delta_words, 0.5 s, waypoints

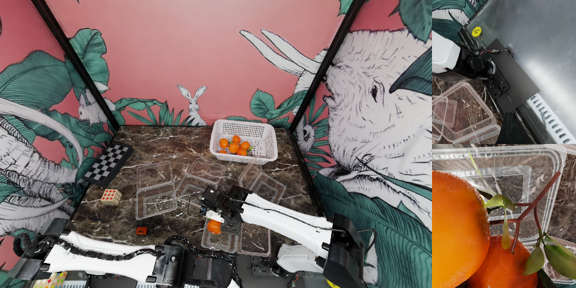R 72 687 182, 9 99 10, 23 -12 96, 53. L 73 628 5, 71 70 -11, -51 39 -77, 0. Camera 798, 1 77 64, 100 -1 0

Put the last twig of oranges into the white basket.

R right 1 up 130 away 109 tipaway 17 ccw 3 tipleft 21 close 4 L right 0
